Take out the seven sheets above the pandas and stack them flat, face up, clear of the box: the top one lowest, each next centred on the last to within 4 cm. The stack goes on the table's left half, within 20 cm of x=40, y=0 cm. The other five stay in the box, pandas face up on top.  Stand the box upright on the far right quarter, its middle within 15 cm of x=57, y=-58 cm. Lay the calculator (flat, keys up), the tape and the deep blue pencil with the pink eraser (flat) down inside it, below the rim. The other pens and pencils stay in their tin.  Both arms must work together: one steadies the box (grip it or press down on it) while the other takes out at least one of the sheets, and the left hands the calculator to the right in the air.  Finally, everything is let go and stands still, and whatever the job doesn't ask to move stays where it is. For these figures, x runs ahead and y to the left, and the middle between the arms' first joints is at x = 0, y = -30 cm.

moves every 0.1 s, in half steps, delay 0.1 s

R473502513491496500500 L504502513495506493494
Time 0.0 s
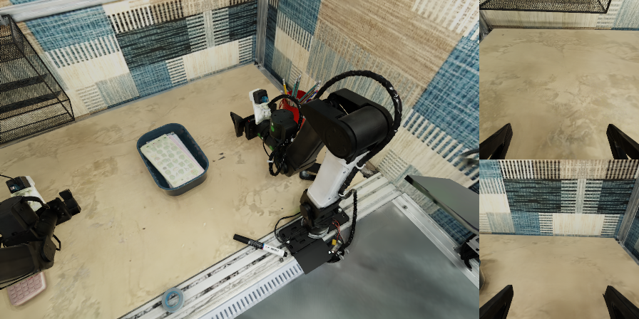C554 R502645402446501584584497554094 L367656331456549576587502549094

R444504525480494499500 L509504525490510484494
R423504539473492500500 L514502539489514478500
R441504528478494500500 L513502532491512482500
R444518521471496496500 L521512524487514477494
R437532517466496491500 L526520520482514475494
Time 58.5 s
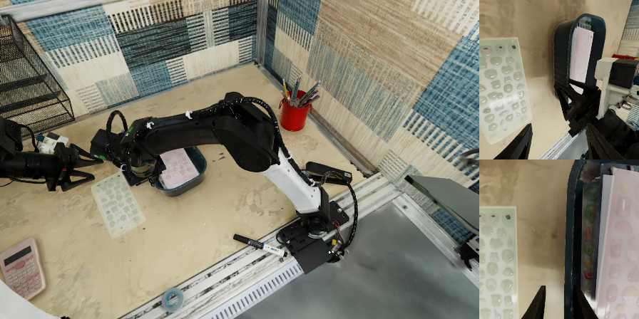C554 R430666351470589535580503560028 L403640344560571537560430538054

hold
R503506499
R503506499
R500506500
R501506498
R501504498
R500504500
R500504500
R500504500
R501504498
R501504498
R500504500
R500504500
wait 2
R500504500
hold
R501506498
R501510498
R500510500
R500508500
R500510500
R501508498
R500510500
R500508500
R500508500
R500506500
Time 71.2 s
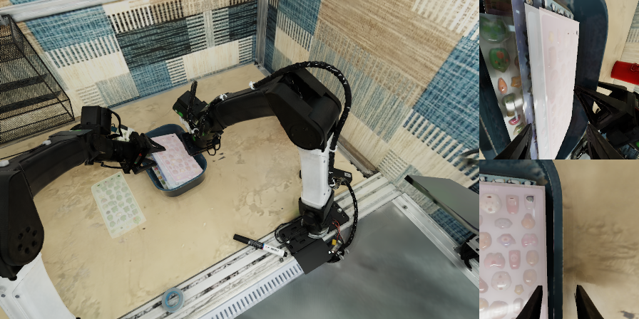C554 R462670375459587528579518559035 L436655366559571537560430539054

R503506499
R503506499
R503506499
R501504498
R501504498
hold
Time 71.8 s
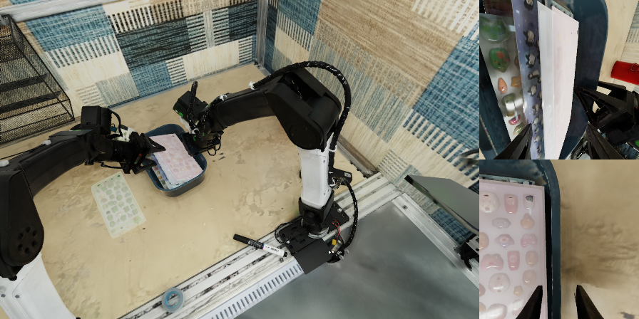C554 R462670376459587528579518559035 L436655366559571537560430539054

hold
hold
hold
hold
hold
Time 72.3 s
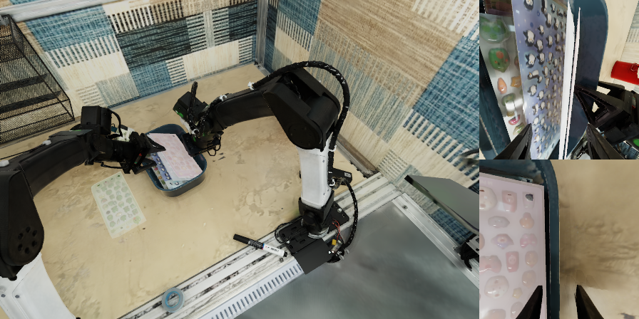C554 R462671376460587528579518558035 L436655366559571537560430539054

hold
L487486491500500500490
L472474481500500500490
L470458480500500500483
R497496501 L473440482503500499488
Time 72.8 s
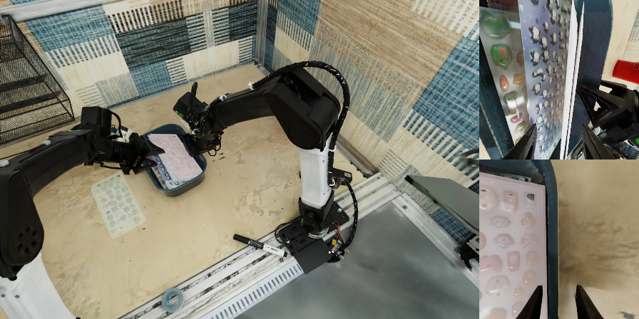C554 R463671375460587528579518558035 L435656364559573535560431541039

R497496501 L488436494505500498493
R497496501 L502438505510502498500
R497496501 L508444515510502498500
R497496501 L508450515510502498500
R497496501 L511452517510502498500
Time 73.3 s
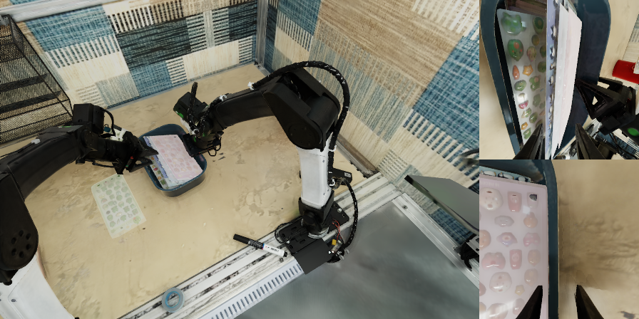C554 R463671375460588528579518558035 L433652363559573535560432542032

R497496501 L516456517507502499500
R497496501 L513462514507500499500
R497496501 L507468513505500498500
R497496501 L500476509
R497496501 L498476508
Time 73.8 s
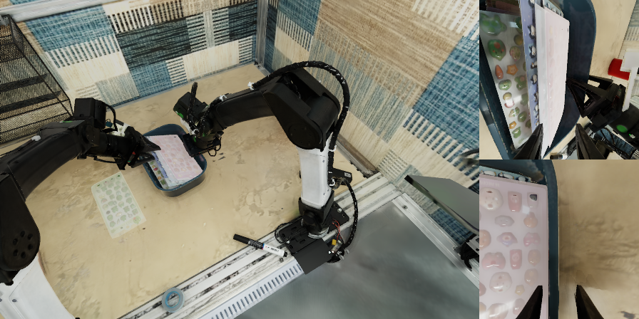C554 R463671375460588528579518558035 L435649364559572535560431541032

R496496503 L497476510
R496496503 L499476511507498499500
R496496503 L497478510507498499500
R498496504 L499484506
R498496504 L499484506
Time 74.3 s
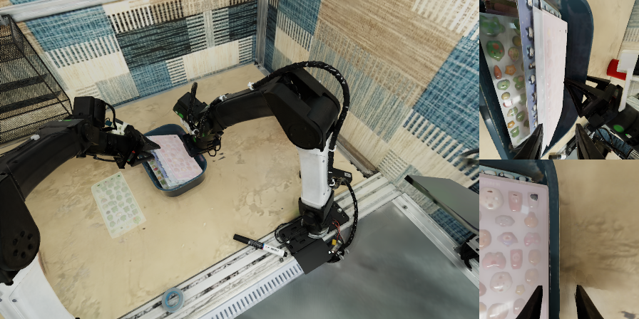C554 R463671375460588528579518558035 L435648365559572535560431541032

R498496504 L497484505
R499496502 L497484505
R499496502 L498486504
R499496502 L498490504
L499496502
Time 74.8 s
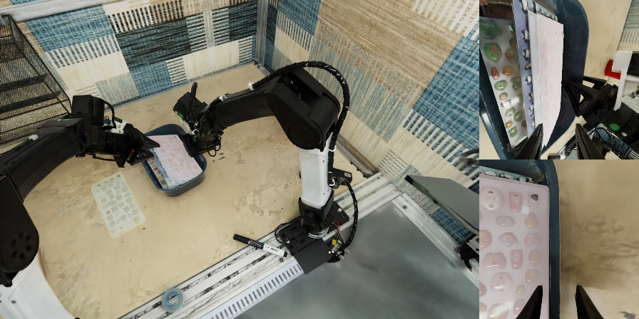C554 R463671375460587528579518559035 L435647365559572537560430540032

hold
hold
hold
L514510507498500499514
L527516517498500499514
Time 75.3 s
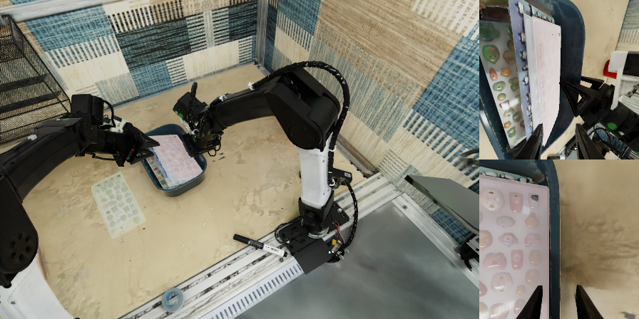C554 R463671375460587528579518559035 L435646366559571538560430539035

L525516517497500501508
L524532515
L513552509495500502500
L504562505492498503500
L501570498489498503500
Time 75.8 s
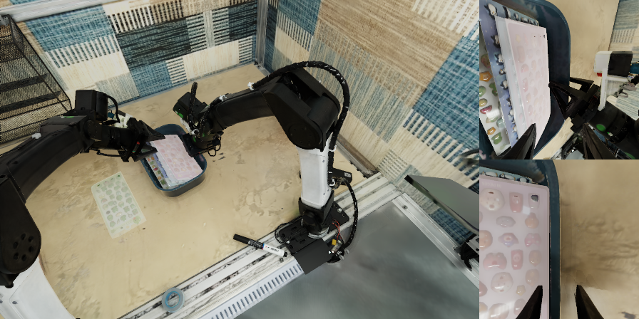C554 R463671375460587528579518559035 L439643369560569541559427535046

L501574494487500502500
L500576491487500502500
L500576491487500502500
L498574490487500502500
L497570492487500502500
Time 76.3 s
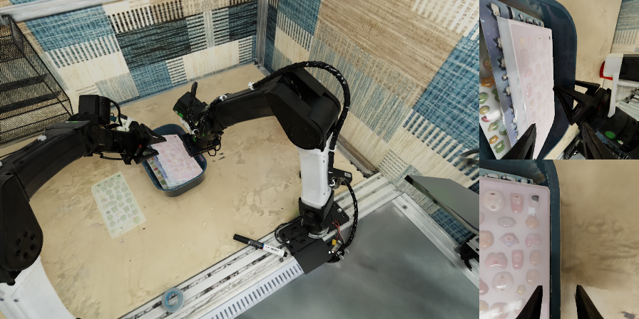C554 R463671375460587528579518559035 L438647369560569541559427536046

L497568492487500502500
L498564490487500502500
L497560489487500502500
L497556489487500502500
L497556489487500502500
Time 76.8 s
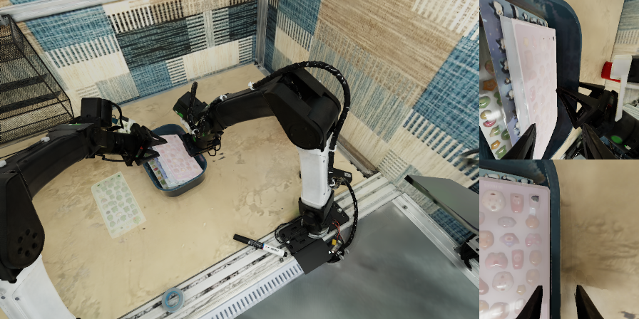C554 R463671375460587528579518559035 L438649369560569541559427536046

L499556488487500502500
L499554488487500502500
L498548487489500503500
L497530492494500503500
R500504500 L497514496
R501508498 L498504499
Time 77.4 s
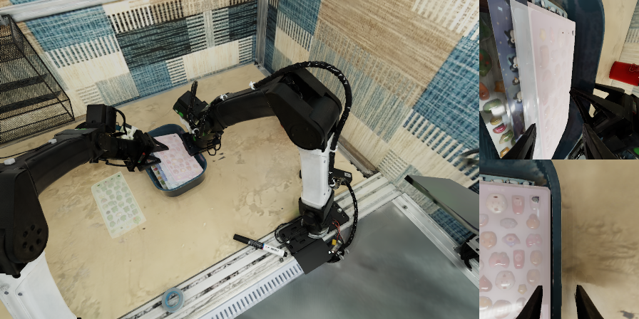C554 R462670375459587528579518559035 L438656368560571537559430539046

R501508498 L498504499
R501508498
R501508498
R501506498
R501506498
R501506498
R501506498
R501506498
R501506498
R501506498
R501506498
R501506498
R502506501
R501506498
R501506498
R501504498500500500494
R501506498500500500494
R503506499498500499492
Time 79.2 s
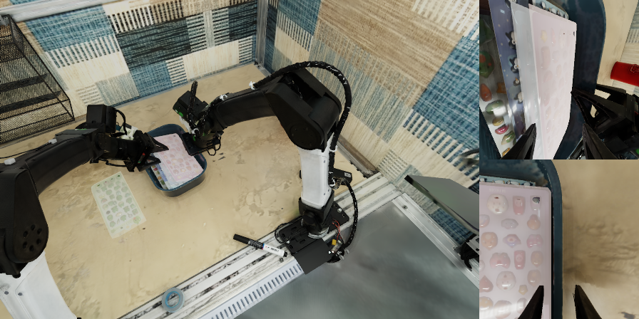C554 R462670375458586528579519559031 L438656368559571537560430539046

R504506497498500499494
R505508498
R506510497
R506508497
R508508497
R508508497
R506510497
R506508497
R508508497
R508508497
R506508497
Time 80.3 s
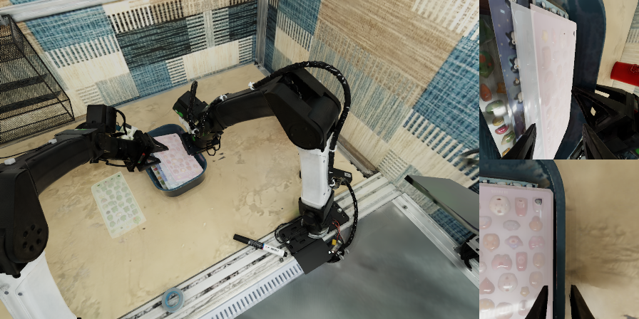C554 R461670376458586528578519559024 L438656368559571537560430539046

R506508497
R506508497
R508508497
R508508497 L509504505502500496500
R506508497 L515508510503500495500
R508508497 L521510516504500493490
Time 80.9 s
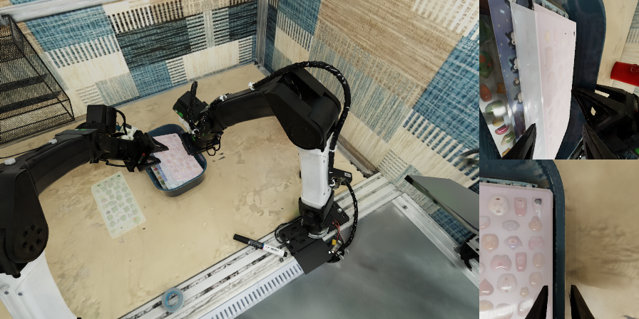C554 R461670376458586529579519559024 L438656368559571538560430538046

R508508497 L528510519505500491490
R506478497 L522502514505500491494
R506448497 L511494508504500493500
R504420497 L506486505503498495500
R497390501 L504480505
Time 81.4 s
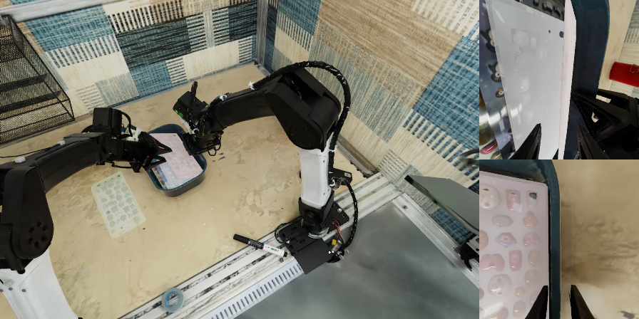C554 R464670374463589526580517558024 L441659369561570538558428538036

R487364507506500510500 L507470508505500496486
R486348511509500514500 L510466512505500496486
R486374509509500514500 L509464514507500495471
R490408506508500511500 L508462515509500496478
R494438503506500510500 L509456518509500496492
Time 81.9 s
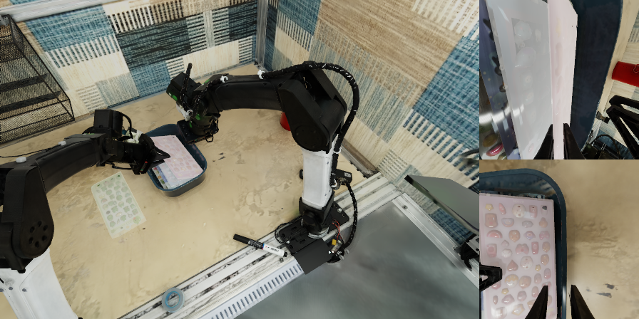C554 R463656375463589525580516558024 L442658370563568538557427537005

R494446503506500510500 L499468506
R486442509509500514500 L487442500
R484440510511500514500 L475416492
R483442511511500514500 L467392485
R484454510509500514500 L457376475507498499496
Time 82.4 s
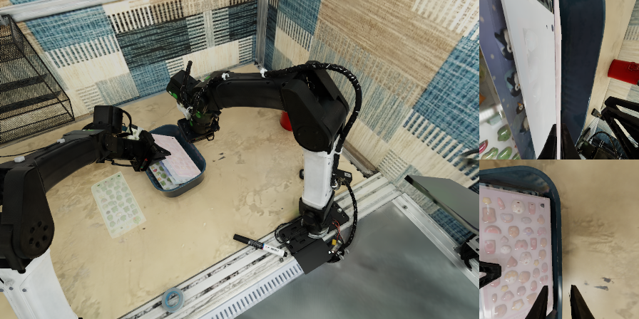C554 R464653375462589526580517558024 L441656368562570535557429540005

R490476506505500507500 L449364473512498499496
R496498503 L449364471514500498496
R497506501 L447382463517504493496
R497506501 L445402453521506490496
R497504501 L444418444520508488496
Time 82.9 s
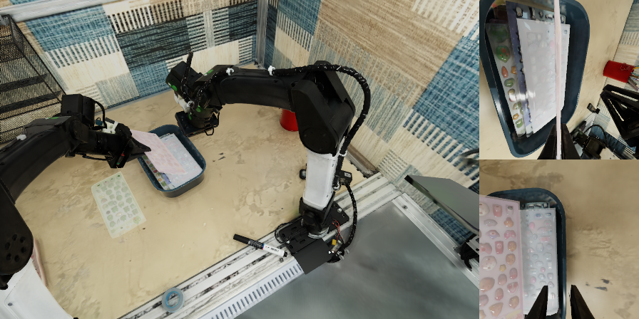C554 R463649375459587528579518559024 L428643362560571537556430543004

R497506501 L445434437521508486496
R497506501 L449442437524510483496
R500506500 L449446437527510483496
R476508485500500496500 L450446440528510481496
R453508469502500492500 L451444443530510482496
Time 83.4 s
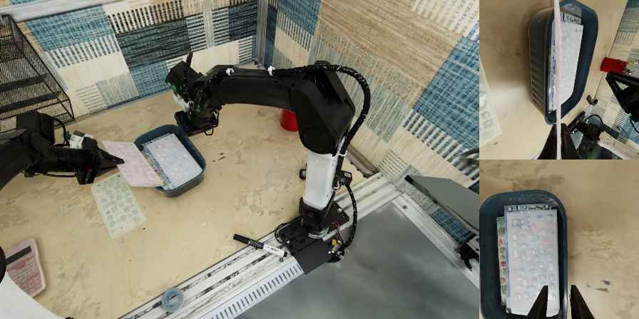C554 R462649375458586528579518559024 L414643349565565539551425542004

R434508457505500491500 L454444442532512483496
R434510454505504487500 L457460444532512483496
R443512459506508485500 L460476447532510483496
R448512466507510483500 L465492450530510482496
R452516466507510483500 L477516466527510483496
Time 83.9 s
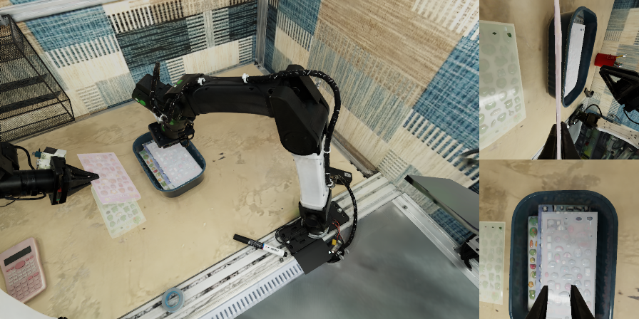C554 R444649364459587529576514563024 L401645337570556543545418534004

R455520465507510481500 L486536479525508482496
R460522468507510481500 L494542490524506483496
R479520480507510483500 L496520500524504488496
R494530490504510484500 L490508511526502493496
R503534499503510486500 L487500516526500498496
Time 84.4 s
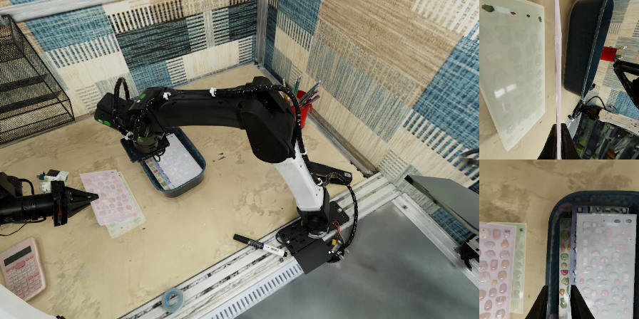C554 R433650357463587532577509563024 L400657332576550542539414531004

R500538500504508488500 L488504514522500498496
R497538496503506490500 L490504511518498496496
R497532494502506492500 L491500513516498495496
R495526497504506493500 L492494511516498495496
R495522502505506496500 L491490513516498495496
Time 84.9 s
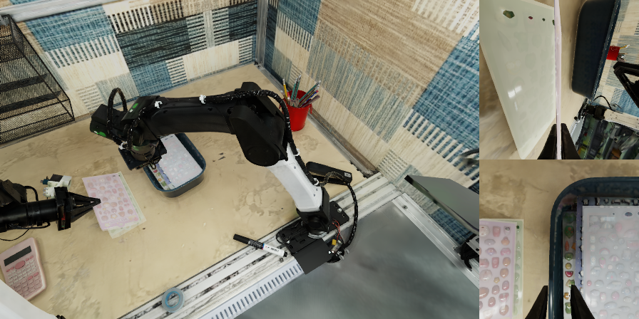C554 R432656355467589533578506562024 L399663332576549542540413528004

R495520502505504496500 L491488513516496495496
R495520502505504496500 L492488511515496497496
R495522502503504495500 L492492511513496496496
R497518505503504495500 L492488511511496497496
R501514507503504495500 L493486510509496496496
